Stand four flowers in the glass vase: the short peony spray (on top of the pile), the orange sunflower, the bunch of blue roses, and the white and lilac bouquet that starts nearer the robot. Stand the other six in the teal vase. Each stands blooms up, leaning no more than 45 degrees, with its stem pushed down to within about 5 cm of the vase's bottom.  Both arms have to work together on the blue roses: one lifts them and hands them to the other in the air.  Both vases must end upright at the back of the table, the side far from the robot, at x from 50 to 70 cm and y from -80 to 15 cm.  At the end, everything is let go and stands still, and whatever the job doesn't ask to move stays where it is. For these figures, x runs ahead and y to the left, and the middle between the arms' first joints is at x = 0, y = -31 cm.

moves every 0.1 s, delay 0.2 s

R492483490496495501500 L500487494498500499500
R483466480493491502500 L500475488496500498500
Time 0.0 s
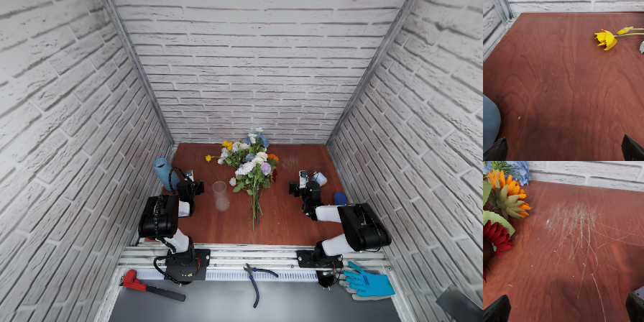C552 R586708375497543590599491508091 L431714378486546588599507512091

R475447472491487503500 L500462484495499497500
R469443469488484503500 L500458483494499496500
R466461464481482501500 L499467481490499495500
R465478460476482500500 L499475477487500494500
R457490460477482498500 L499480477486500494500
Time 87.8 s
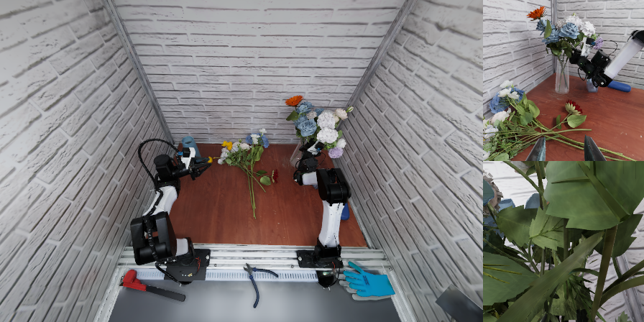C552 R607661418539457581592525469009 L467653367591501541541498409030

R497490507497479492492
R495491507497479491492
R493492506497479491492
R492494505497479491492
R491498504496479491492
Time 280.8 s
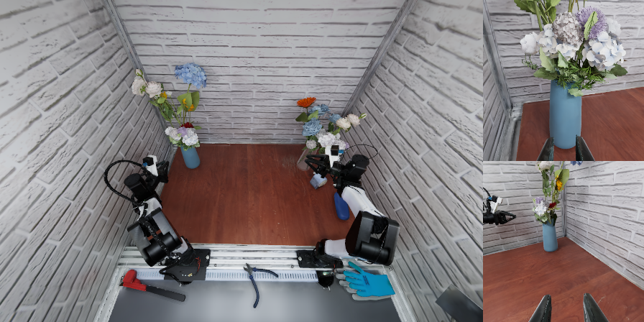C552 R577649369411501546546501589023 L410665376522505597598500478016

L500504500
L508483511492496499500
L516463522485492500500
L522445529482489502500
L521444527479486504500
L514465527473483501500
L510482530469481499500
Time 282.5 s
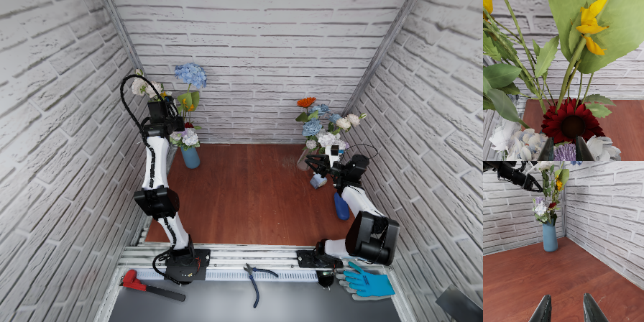C552 R577649369411501546546501589023 L426634415499551586600499501016

L500497499
L500496499
L500496499
L500497499
L500498499
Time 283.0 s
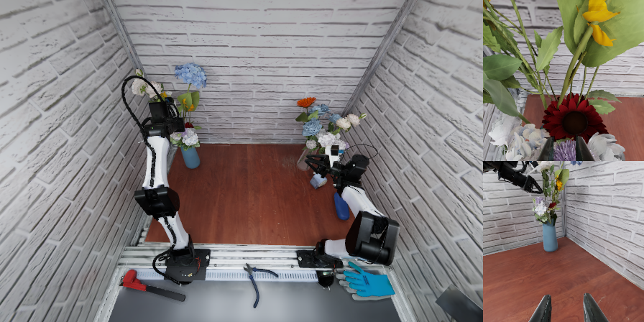C552 R577649369411501546546501589023 L425635415498552585600499503016

hold
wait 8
L502505500
L503511500
L504516500
L502516502502500501500
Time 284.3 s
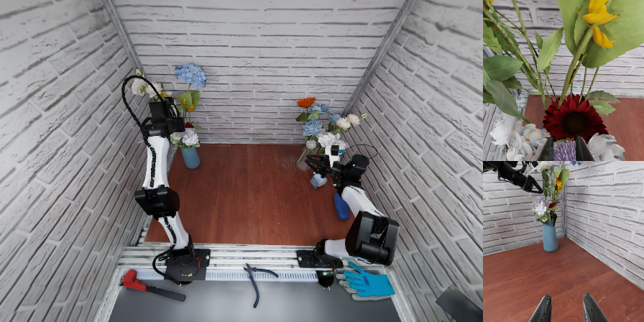C552 R577649369411501546546501589023 L426636415497552585600499503016

L500512503503499501500
L499508504504499501500
L499505504504499501500
L499505504504500501500
L499506503503500501500
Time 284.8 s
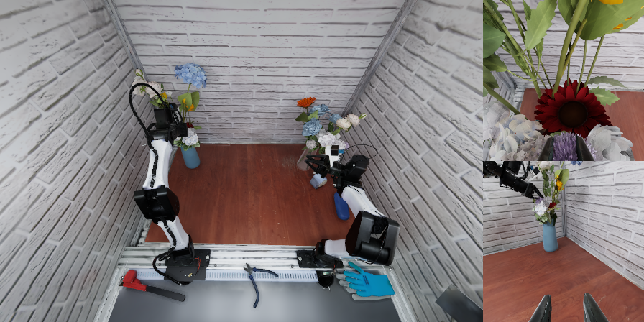C552 R577649369411501546546501589023 L427643414498554584600499503016

L498507503503500501500
L499509503
L499513502
L499512502
L499511502
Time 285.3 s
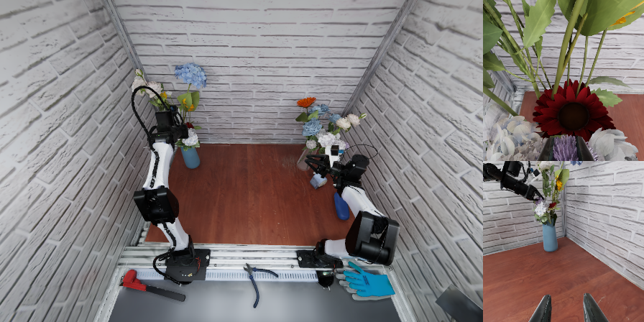C552 R577649369411501546546501589023 L427645415497551586600500503016

L498510501
L499511501
L499511501
L499510501
L499510500
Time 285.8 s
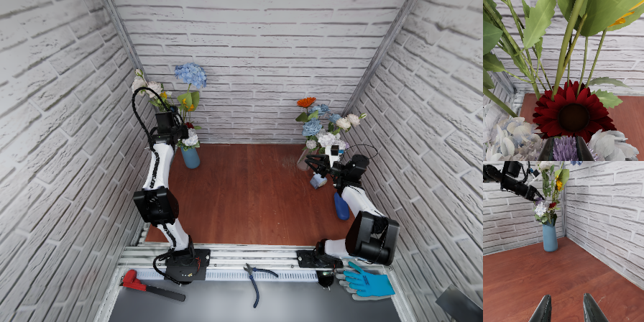C552 R577649369411501546546501589023 L427645415497550587600500503016

L499510500
L499509499
L499508499
L499507499
L499507499
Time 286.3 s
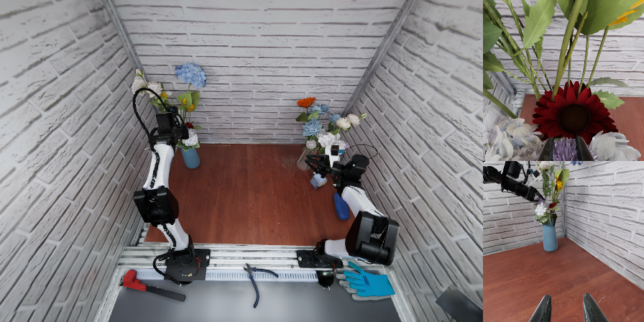C552 R577649369411501546546501589023 L427646416497549587600500503016

L500507499
L500507499
L500506499
L500506499
L500506500
L500506500
L500505500
L500505500
L501505500
L500505500
L500505500
L500504500
L500504500
L500503500
L500503501
L500503501
L500502500
L500502500
L501502500
L500502500
L500502500
L500502500
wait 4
L500505500
L500508500
L500512500
L501516499
L501519498
L500523498
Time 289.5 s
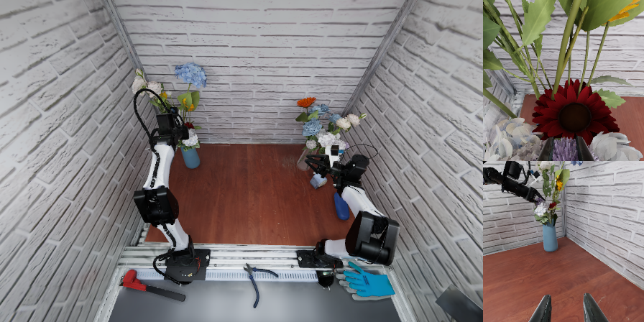C552 R577649369411501546546501589023 L427647416497548587600501503016

L500523498496500499500
L500522498495500499500
L501522497494500499500
L501522497493500499500
L501522497493500499500
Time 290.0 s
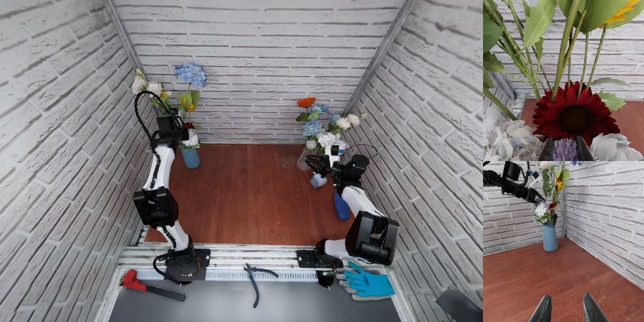C552 R577649369411501546546501589023 L427647416497545589600501503016

L501522497493500499500
L500522496493500499500
L500522496493500499500
L500522496493500499500
L501522497493500499500
L501522497493500499500
L501522497494500499500
L500522497494500499500
L500500500500500500500
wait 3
L500490499498500500500
L500479498496500499500
L500471493
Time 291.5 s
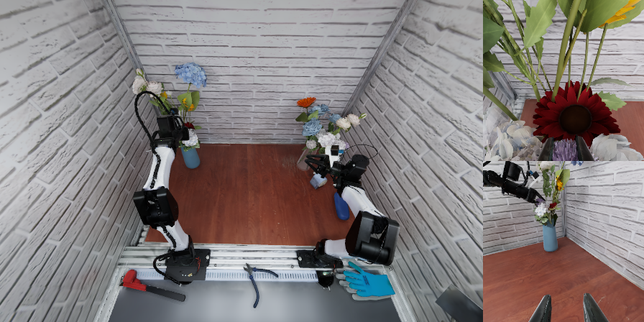C552 R577649369411501546546501589023 L427647416497545589600501503016

L500464487
L501457473506499500500
L501450463510499501500
L501447449516498501500
L500443438521498502500
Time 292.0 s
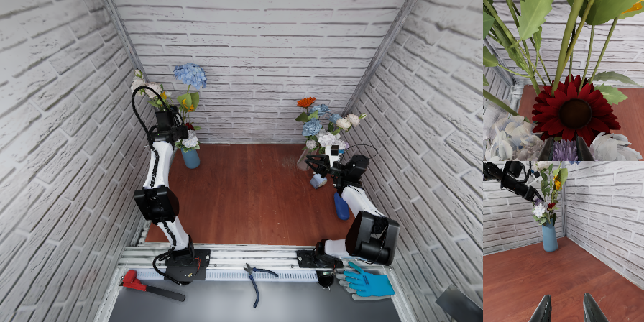C552 R577649369411501546546501589023 L427647413498556583600500503016

L498443437527498503500
L498441443532498503500
L499440447537498504500
L499438448540498504500
L499435466537499505500
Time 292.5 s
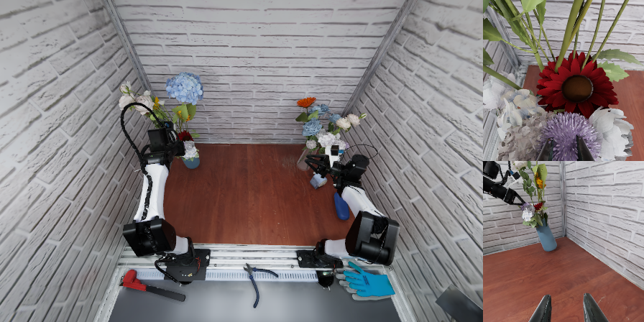C552 R577649369411501546546501589023 L427649387496554584600499506016

L500432486532500505500
L500433501527501505500
L500443503523501504500
L500446501521500504500
L499447501521500504500
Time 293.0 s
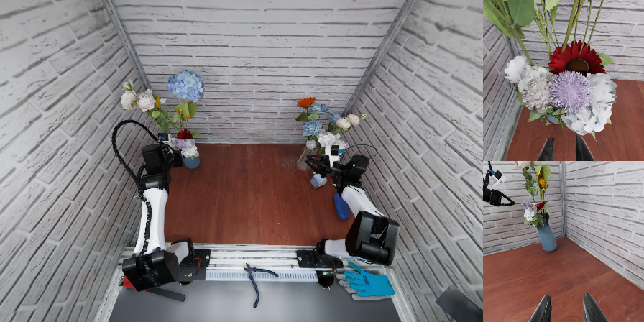C552 R577649369411501546546501589023 L427646376495541591600498507016

L499450500519500504500
L500455499517500504500
L500464501514500503500
L499474503510500502500
L499483503507500502500
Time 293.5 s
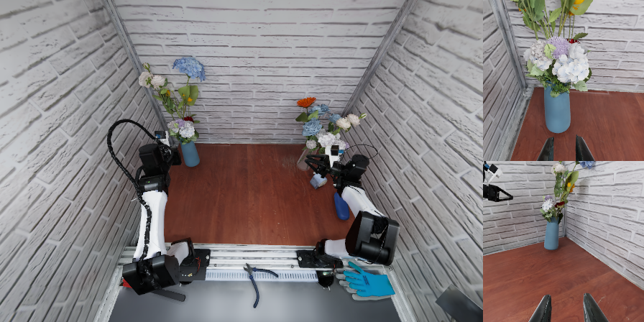C552 R577649369411501546546501589023 L427638376494530595600499506016

L499491502503500501500
L499498501
L500501501
L500503501
L500504501
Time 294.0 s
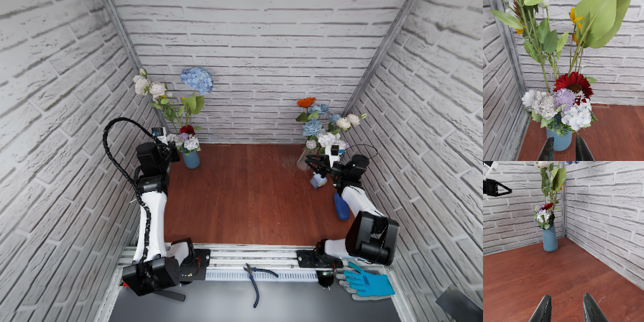C552 R577649369411501546546501589023 L427632377494522597600500506016

L500504501
L500504501
L500503501
L500503500
L500502500
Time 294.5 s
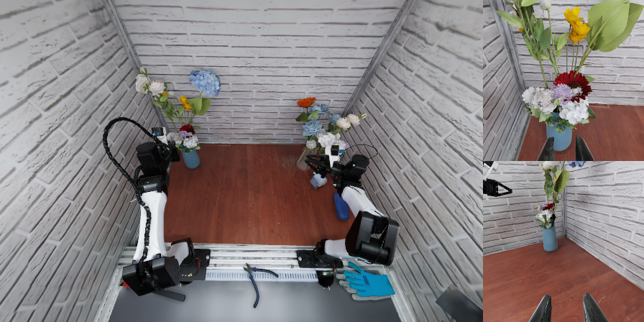C552 R577649369411501546546501589023 L427632377494523597600500506016

L500502499
L500502499
hold
hold
hold
hold
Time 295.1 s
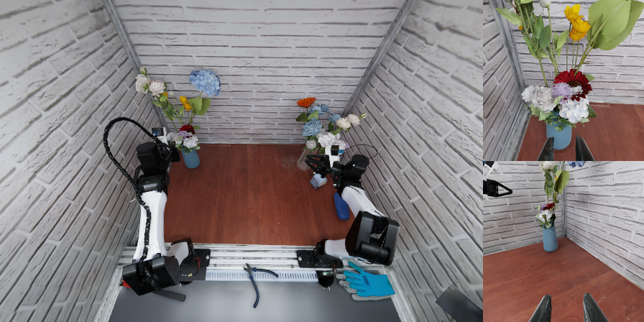C552 R577649369411501546546501589023 L427632377494523597600500506016

hold
hold
hold
hold
hold
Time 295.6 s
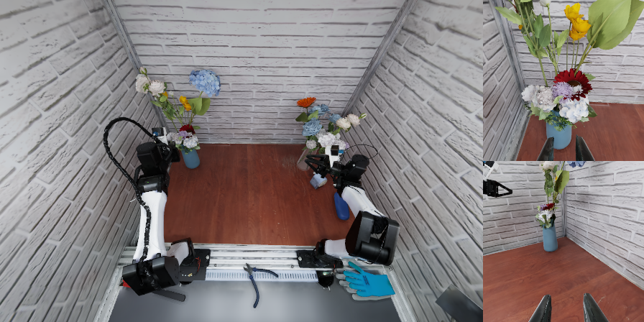C552 R577649369411501546546501589023 L427633377494524597600500506016

hold
hold
hold
hold
hold
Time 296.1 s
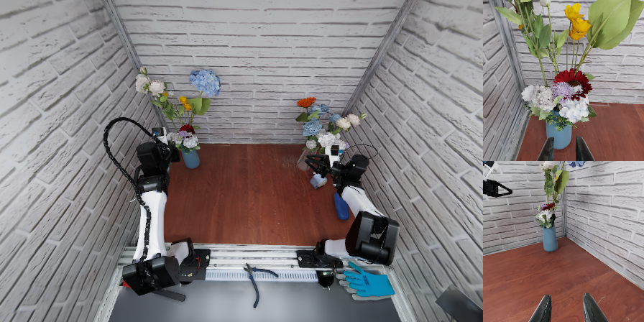C552 R577649369411501546546501589023 L427633377494524597600500506016

hold
hold
hold
hold
hold
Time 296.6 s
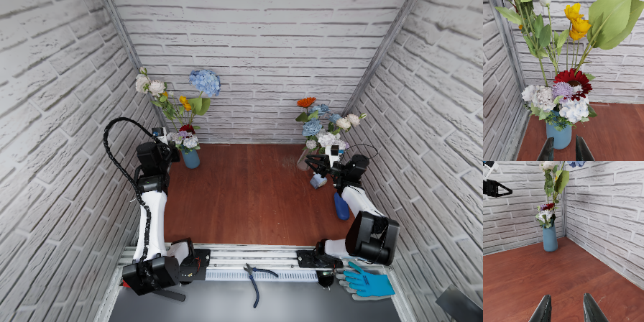C552 R577649369411501546546501589023 L427633377494524597600500506016

done
